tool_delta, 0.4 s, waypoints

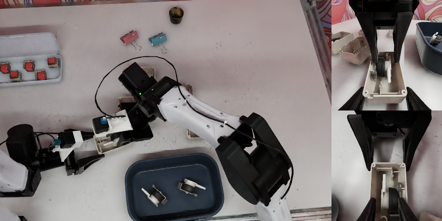R -103 826 261, -56 79 -23, -36 1 93, 32. L -166 842 238, 92 22 33, 34 0 -94, 56. Camera 878, 2 93 38, 100 -2 0

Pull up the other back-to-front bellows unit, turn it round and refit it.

R493501509500500500501 L500500500500500500489
